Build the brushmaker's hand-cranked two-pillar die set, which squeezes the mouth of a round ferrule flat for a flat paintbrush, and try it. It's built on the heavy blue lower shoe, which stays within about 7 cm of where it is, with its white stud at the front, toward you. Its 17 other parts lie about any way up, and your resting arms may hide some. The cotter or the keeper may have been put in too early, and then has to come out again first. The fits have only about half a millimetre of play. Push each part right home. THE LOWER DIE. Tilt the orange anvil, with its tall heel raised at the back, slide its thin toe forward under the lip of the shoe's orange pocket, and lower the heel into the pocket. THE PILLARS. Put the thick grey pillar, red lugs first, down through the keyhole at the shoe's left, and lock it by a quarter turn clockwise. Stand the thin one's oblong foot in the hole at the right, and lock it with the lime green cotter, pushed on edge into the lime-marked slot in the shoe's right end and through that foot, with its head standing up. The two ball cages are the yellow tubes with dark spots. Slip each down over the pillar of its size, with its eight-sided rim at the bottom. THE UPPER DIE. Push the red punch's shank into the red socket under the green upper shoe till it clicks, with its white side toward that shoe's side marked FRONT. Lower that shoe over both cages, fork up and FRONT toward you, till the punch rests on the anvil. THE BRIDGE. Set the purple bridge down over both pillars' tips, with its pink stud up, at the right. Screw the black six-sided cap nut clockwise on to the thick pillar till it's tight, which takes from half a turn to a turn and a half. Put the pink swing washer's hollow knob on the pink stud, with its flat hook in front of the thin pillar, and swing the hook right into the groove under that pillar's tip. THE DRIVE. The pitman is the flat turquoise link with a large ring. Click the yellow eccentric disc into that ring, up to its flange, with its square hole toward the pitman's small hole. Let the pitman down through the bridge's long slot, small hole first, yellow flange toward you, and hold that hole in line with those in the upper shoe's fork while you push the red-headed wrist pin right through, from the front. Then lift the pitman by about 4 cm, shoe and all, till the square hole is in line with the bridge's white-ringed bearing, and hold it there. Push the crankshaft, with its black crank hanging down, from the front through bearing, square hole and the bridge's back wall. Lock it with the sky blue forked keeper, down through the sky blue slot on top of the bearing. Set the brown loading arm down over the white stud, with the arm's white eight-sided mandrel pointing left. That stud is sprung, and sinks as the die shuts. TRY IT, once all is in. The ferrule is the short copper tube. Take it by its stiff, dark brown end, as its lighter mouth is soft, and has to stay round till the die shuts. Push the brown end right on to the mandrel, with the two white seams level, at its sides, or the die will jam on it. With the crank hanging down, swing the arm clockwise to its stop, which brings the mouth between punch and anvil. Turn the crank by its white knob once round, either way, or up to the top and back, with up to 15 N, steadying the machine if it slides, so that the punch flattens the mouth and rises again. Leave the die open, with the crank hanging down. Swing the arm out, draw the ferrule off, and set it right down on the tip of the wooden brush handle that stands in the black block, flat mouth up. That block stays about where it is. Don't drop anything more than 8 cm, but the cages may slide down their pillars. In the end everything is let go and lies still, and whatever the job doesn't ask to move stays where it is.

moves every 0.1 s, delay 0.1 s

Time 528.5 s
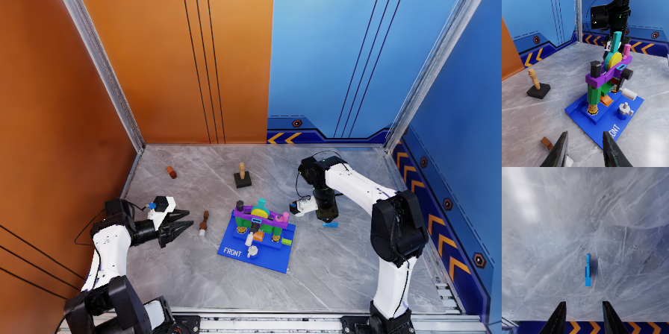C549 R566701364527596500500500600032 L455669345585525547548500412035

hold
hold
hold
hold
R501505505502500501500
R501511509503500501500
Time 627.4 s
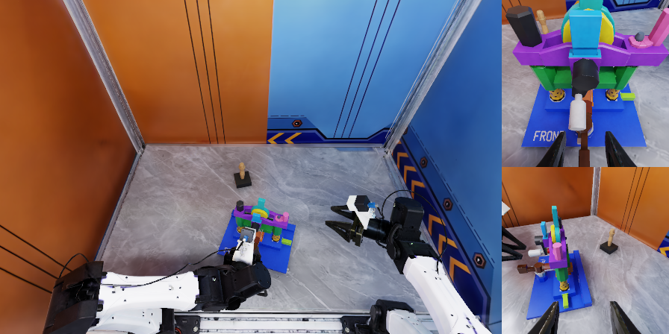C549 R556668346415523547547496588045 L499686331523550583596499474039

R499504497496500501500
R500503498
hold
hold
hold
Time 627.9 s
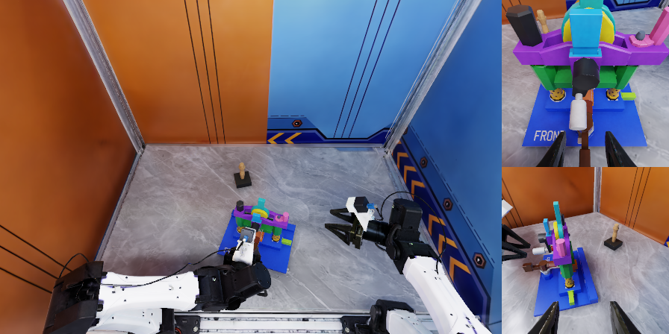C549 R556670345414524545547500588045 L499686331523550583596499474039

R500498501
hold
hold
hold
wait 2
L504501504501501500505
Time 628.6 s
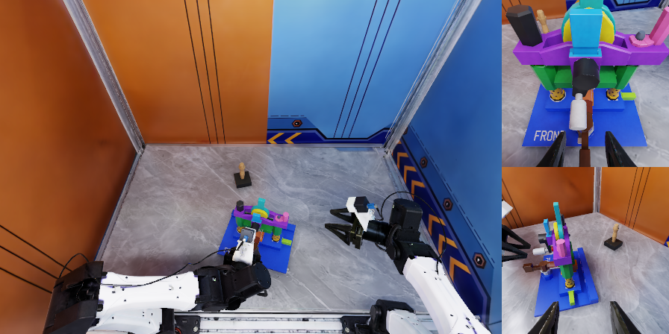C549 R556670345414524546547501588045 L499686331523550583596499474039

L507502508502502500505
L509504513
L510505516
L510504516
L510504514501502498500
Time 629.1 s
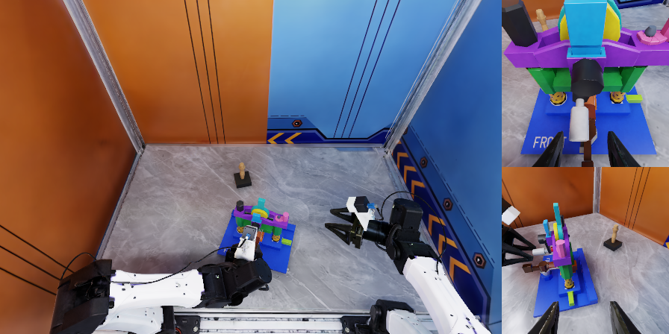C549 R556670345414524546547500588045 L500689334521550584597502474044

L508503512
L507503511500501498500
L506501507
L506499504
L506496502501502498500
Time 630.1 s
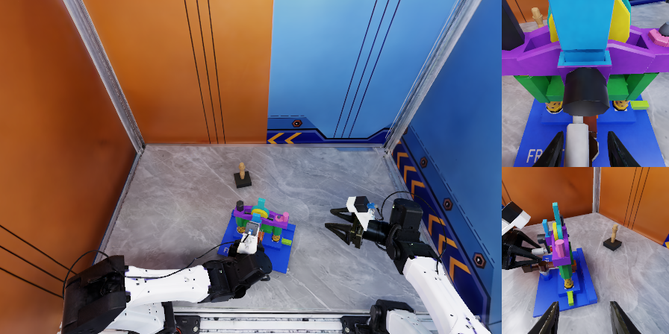C549 R556670345415524546548500588045 L501692338522550584596503473044

hold
hold
hold
hold
hold
L500500500500500500460
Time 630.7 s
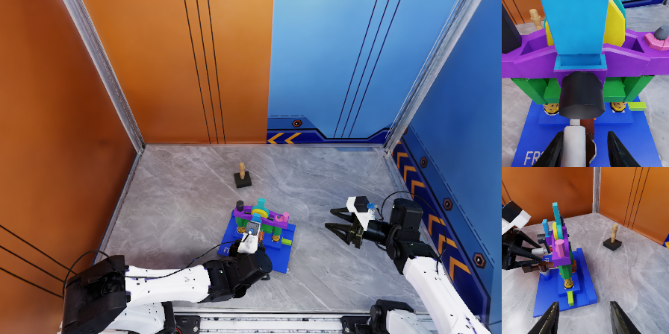C549 R556670345415524546548500588045 L502692339523550584596502473044

L500500500500500500460
L500500500500500500477
L500500500500500500482
L500499500500500500482
L500499500500500500482
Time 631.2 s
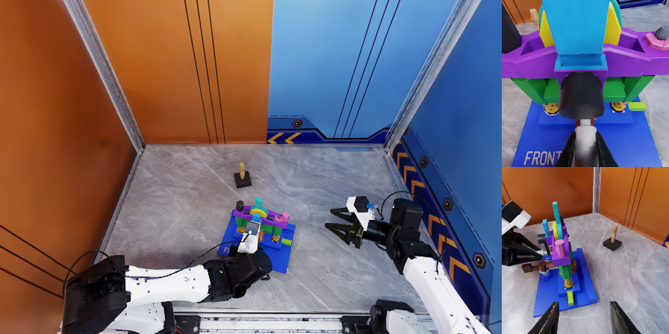C549 R556670345415524546548500588045 L502692339523550584596502473018

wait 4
L496500501499500499490
L493500502
L486498503
L478496504499501501490
L475492505
L477489504
L481485503
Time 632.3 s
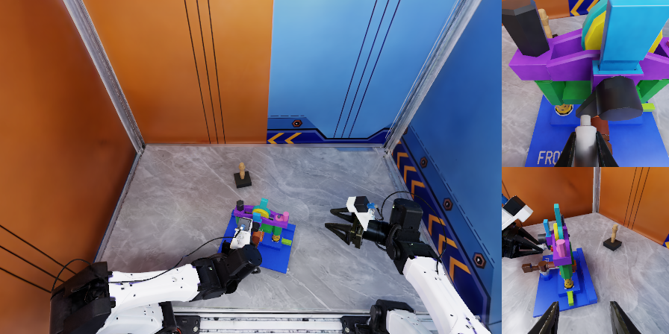C549 R556670345415524546548500588045 L496690341523551583596500473019

L484483502
L489479501501500500490
L493475501
L498472503502499497490
L502469504504499494490
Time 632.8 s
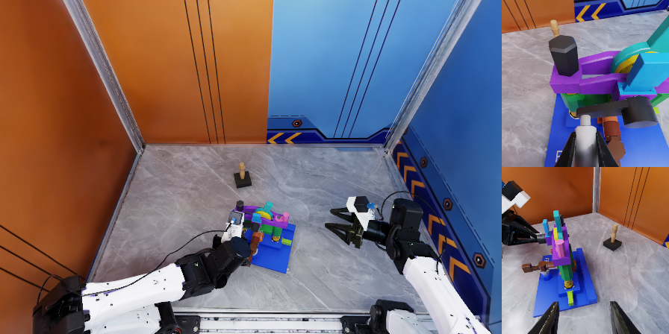C549 R556670345415524546548500588045 L491683342523550583596501473019

L506467504505499492490
L509465504505500491490
L512461504506500489490
L515457503507501486490
L518454503507501484490
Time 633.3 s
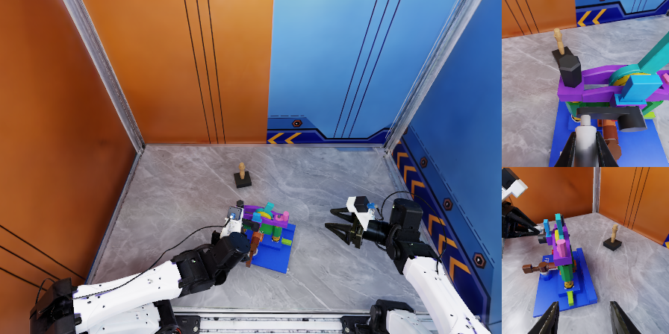C549 R556670345415524546548500588045 L491678342522550584596501474019

L521450502508502482490
L525449500507503482490
L530448498506504481490
L535451495504505483490
L539458492503506484490
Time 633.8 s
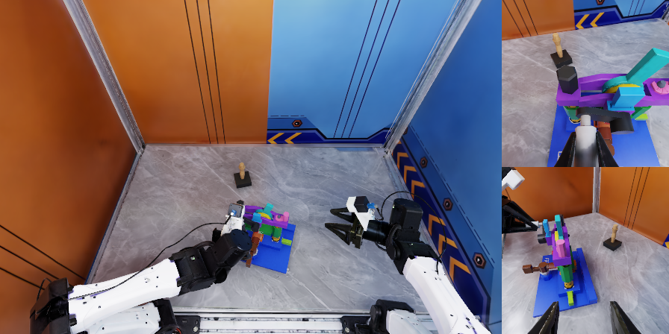C549 R556670345415524546548500588045 L492674342523550583596499473019

L542466490501507486490
L543473488500507487490
L541481487499507490490
L541489485498507491490
L534498487498505495490
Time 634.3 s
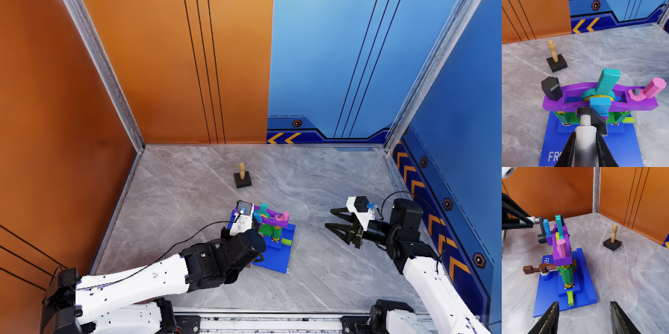C549 R556670345415524546548500588045 L499669340523550584596499474019

L525506491498501500490
L519508494499499501490
L512507497500497502490
L505503499501497501490
L500500500501497500490
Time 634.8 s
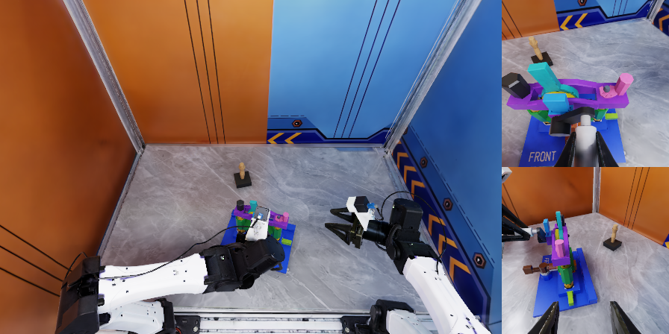C549 R556670345415524546548500588045 L509671337526551582595500470019

L498498500501497499490
L498498500501497499490
L497498500501497499490
L497498500
L498498500
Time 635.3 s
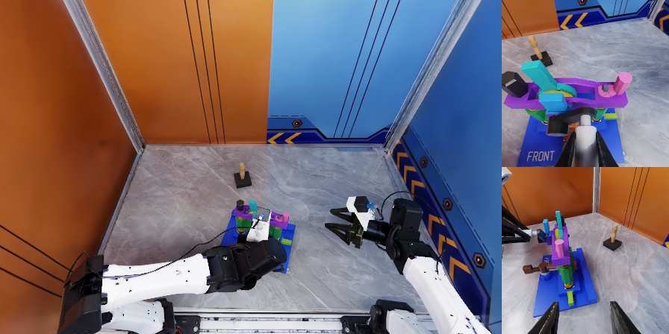C549 R556670345415524546548500588045 L509672337525551582596499471019

L498498501
L498499501
hold
hold
hold
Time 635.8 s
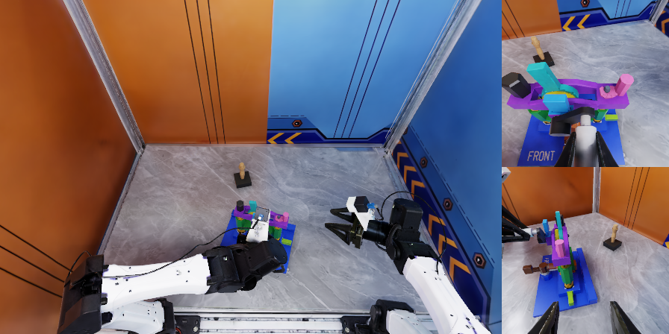C549 R556670345415524546548500588045 L509671337524551583596499473019

L504503499
L509506499501499499490
L512513498
L514517498
L511520498
L509523499
L505525499
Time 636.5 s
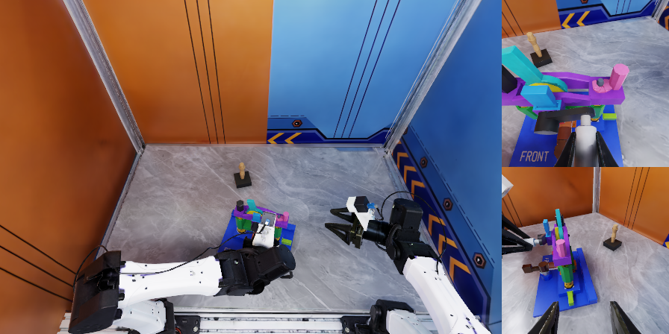C549 R556670345415524546548500588045 L512676336522550584597501474019

L502526500
L497526502500501498490
L494526502
L490524503500502500490
L486523505
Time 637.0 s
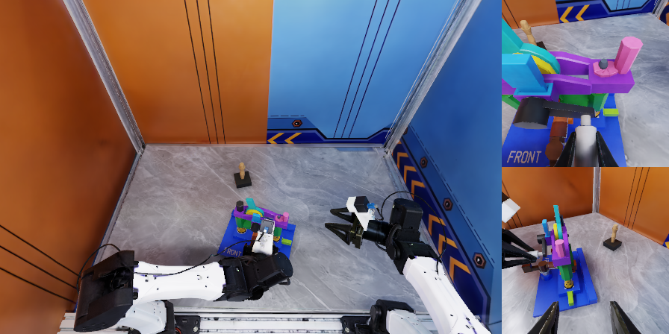C549 R556670345415524546548500588045 L512685336523549584597499474019

L482519506
L481514506
L483507504500503498490
L485504504499503498490
L491502502499503498490
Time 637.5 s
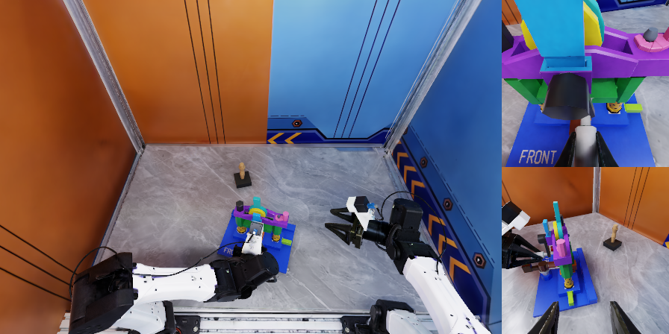C549 R556670345415524546548500588045 L503691338520550584597502476019

L497501500499503498490
L500501499500503498490
L501501499500503498490
L501501499500503498490
L501501499500503498490
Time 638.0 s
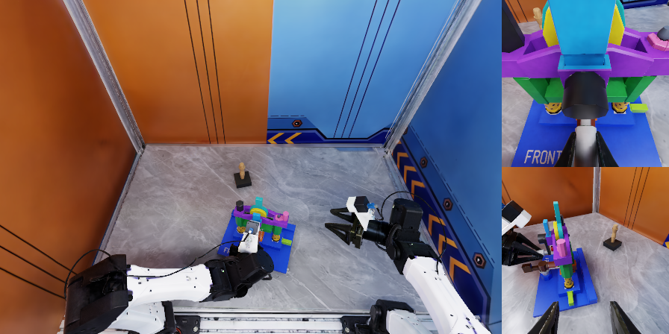C549 R556670345415524546548500588045 L502692339521550584597501475019

hold
hold
hold
hold
hold
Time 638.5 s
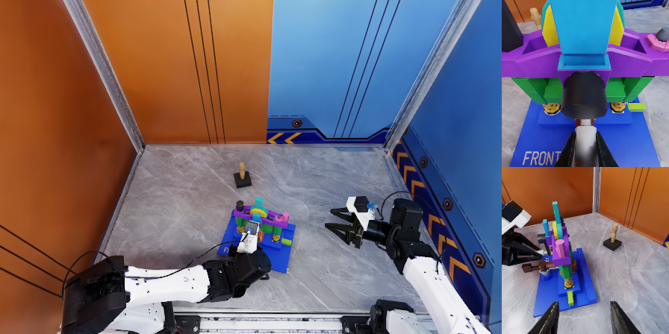C549 R556670345415524546548500588045 L502692339523550584596500473019

hold
R500495500498500500500 L500500500500500500523
R500490501496500500500 L500500500500500500522
R500477502494500500500 L499501500500499501519
R499468503493500500500 L497502499
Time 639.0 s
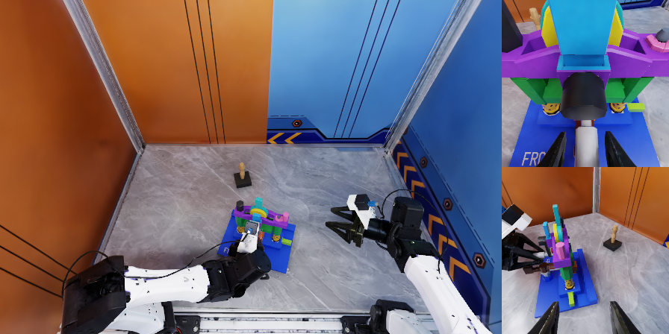C549 R556667346415525546548501588045 L502692339524550584596500473039

R496457502491501499500 L493500494499498502500
R492451499489502498500 L489498488499497503500
R480450491486501496500 L485494480499497504500
R472453484484501494500 L484490474499497504500
R463471476482501493500 L485483475497497503500
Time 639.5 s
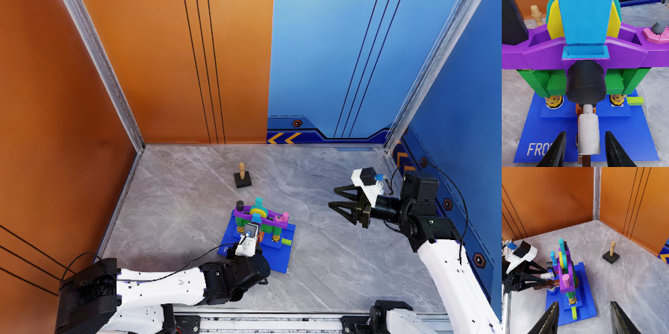C549 R552643346415528544546502589045 L500691335524551583596501472040

R460487473482502492500 L488476479495496502500
R460508471483503493500 L486470487487491495500
R462516473485505493500 L481470491479488489500
R465521477487508493500 L477484497472485482500
R467524481489511494500 L475499501468484478500
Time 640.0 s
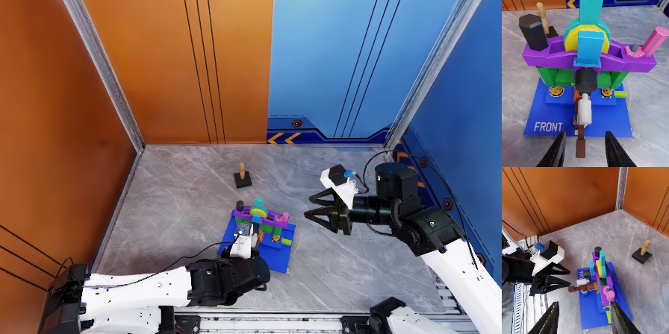C549 R532637332414541530538512592045 L498679329525559577597488478040

R466532490489517494500 L477514501468484478500
R464535498491522494500 L484518499469486477500
R461542507493529495500 L489517497470487474500
R458548514495534495500 L491518497470487471500
R461558520499538495500 L491519496470486468500
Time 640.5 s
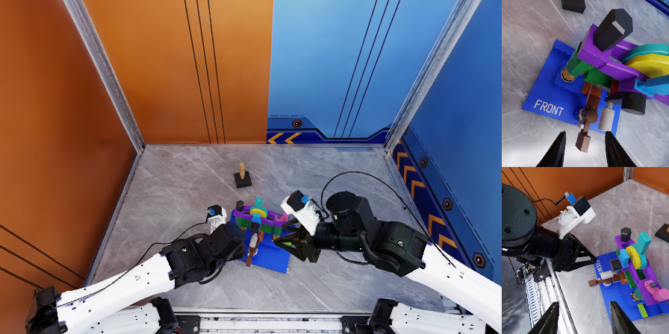C549 R517649321421554530546519587045 L489680334528573562591459506040

R465558524504540496500 L493516497471486466500
R473556522508539498500 L495510499475486465500
R479551517512536501500 L497506500478487465500
R486545511513531503500 L499503500483489468500
R490540506514525504500 L500502500486491471500
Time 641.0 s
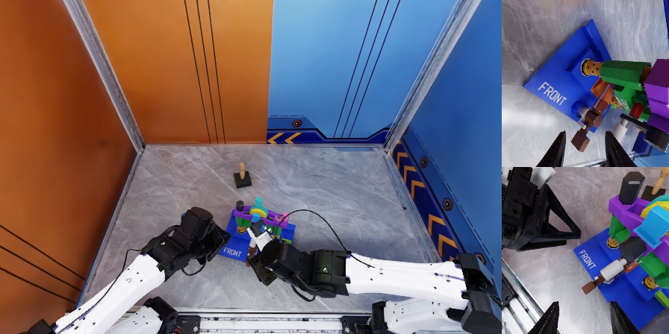C549 R501680322448566555577507563045 L479688337545576547561436546040

R495533505512519505500 L501503500490493476500
R498529503510514505500 L500505501492494479500
R502522503508510503500 L500509500494495486500
R503517502506506502500 L499512499495497491500
R504509502504504502500 L502506498497499494500
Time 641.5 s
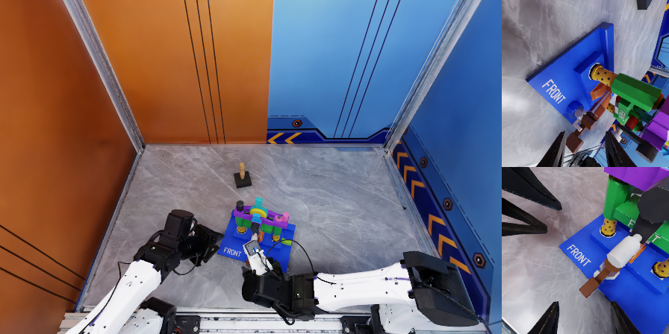C549 R499695321459561568586500551045 L475693338556570544539430560040

R504505503503504502500 L503501500499499496500
R503502503503503501500 L504498500499500497500
R503502502503503501500 L504498500
R503502502503503500500 L503499499
R503502502503503500500 L503499499
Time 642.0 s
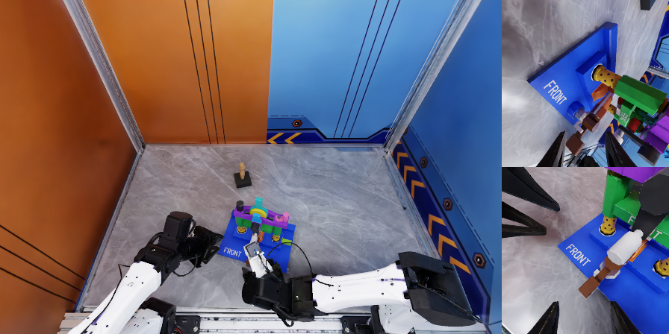C549 R499696321459560569586501550045 L475694338558568545537429560040

R503503502503502500500 L502499499
R503503501
R502501501
hold
hold
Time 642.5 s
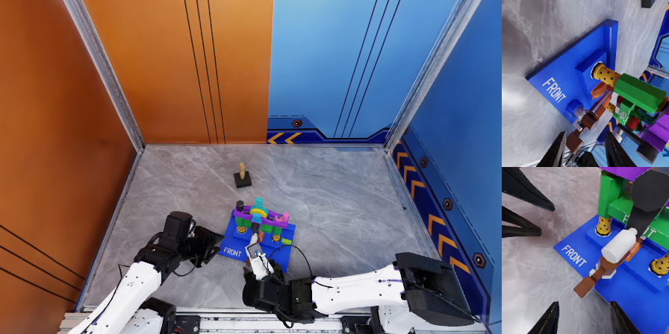C549 R500697321461558572587499548045 L475694338559568544536429561040

hold
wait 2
R495504503500499501500
R491508506500499502500
R490512510
R491515512
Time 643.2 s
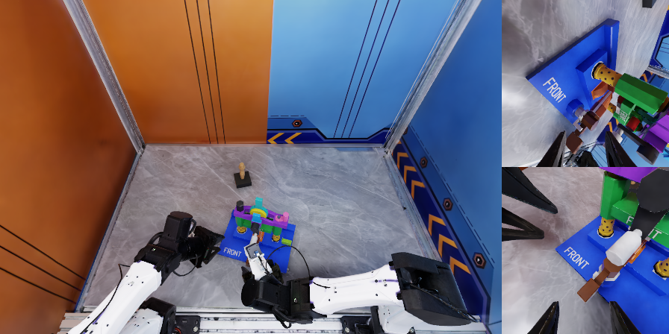C549 R499697321460557572588501548045 L475694338559568543536430561040

R490513514500497500500
R488512513499496500500
R493507507499489500500
R499503500500483500500
R506500497500479500500
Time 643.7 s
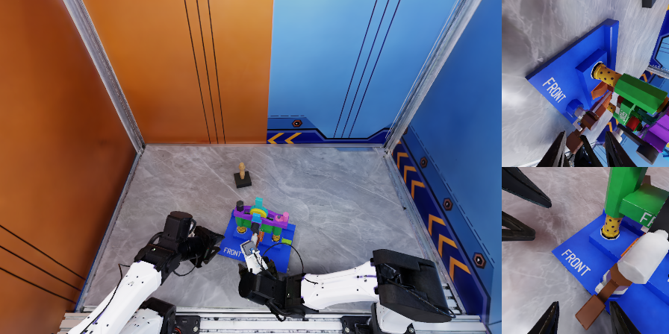C549 R497704326458557571586500551045 L475694338559568544536430561040

R506492496500478501500
R503486498500478504500
R502486498501478504500
R503490498501477503500
R503491499501478502500
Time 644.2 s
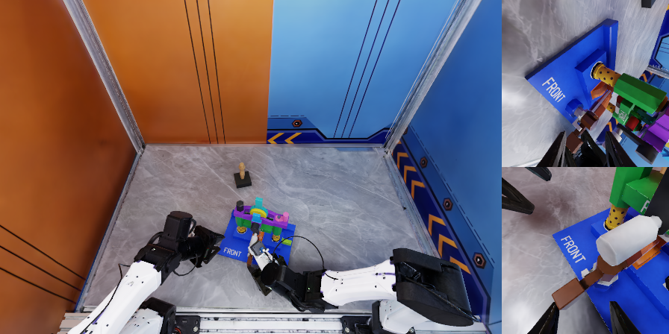C549 R503706326446559560573499568045 L475694338559568544536430561040

R503490501501478503500
R503490502501479503500
R504490504502480503500
R504490505503482503500
R501490504503486503500
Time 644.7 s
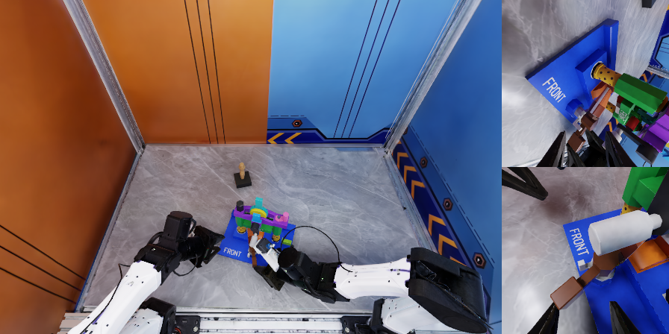C549 R506706327434560545557501582045 L475694338559568543536430561040

R501490506503491503500
R501490508503494503500
R502490509503496503500
R504490512503498503500
R505490514503499503500
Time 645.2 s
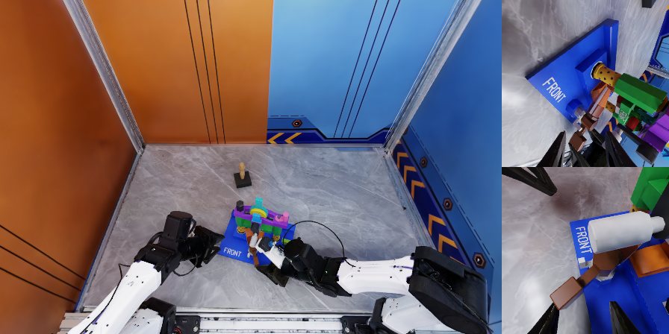C549 R507706327429560537548502588045 L475694338559568543536430561040

R505490514504500503500
R504490513504501503500
R503489513505502502500
R503489513505503503500
R503489513504503503500
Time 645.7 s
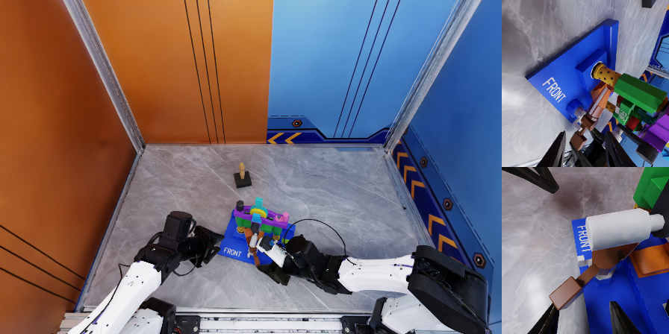C549 R508706328428561534545502589045 L475694338559568543536430561040

R503489513504503503500
R502489512504503503500
R501490511504504502500
R500490511504504502500
R500490511504504502500
